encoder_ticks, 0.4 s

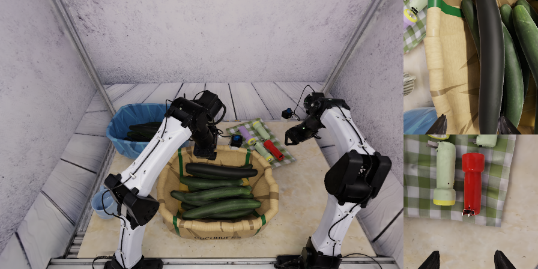R joints -8 117 116 -77 -10 -33, 437 -345 175, 23 11 -97, 42 -91 -1, 48. L joints -39 117 137 -91 9 62, 318 15 272, 16 -34 -93, -96 17 -22, 46. Camera -70 61 803, 66 -1 -75, -3 -100 -1
1957,3382,3363,1167,1937,1669,48,1609,3384,3611,1016,2150,2753,46

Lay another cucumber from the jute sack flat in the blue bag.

1957,3382,3363,1167,1937,1669,48,1558,3483,3625,982,2133,2685,51
